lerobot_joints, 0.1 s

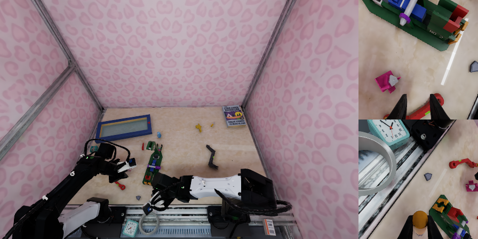R joints 76 81 44 -15 -8 -56, 65 52 96, 1 63 -78, 71 54 45, 19. L joints -8 61 36 -53 18 61, 181 226 80, 14 -33 -93, -94 -33 -2, 31. Camera -114 -80 884, 64 1 -77, 0 -100 -2
{"right_j1.pos": 76.2, "right_j2.pos": 81.2, "right_j3.pos": 44.2, "right_j4.pos": -14.7, "right_j5.pos": -7.6, "right_j6.pos": -55.9, "right_grip.pos": 20, "left_j1.pos": -7.7, "left_j2.pos": 61.0, "left_j3.pos": 36.5, "left_j4.pos": -53.1, "left_j5.pos": 17.9, "left_j6.pos": 61.4, "left_grip.pos": 33}

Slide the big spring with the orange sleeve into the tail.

{"right_j1.pos": 79.8, "right_j2.pos": 80.8, "right_j3.pos": 41.6, "right_j4.pos": -8.1, "right_j5.pos": -0.2, "right_j6.pos": -66.7, "right_grip.pos": 0, "left_j1.pos": -7.7, "left_j2.pos": 61.0, "left_j3.pos": 36.5, "left_j4.pos": -53.1, "left_j5.pos": 17.9, "left_j6.pos": 61.4, "left_grip.pos": 34}
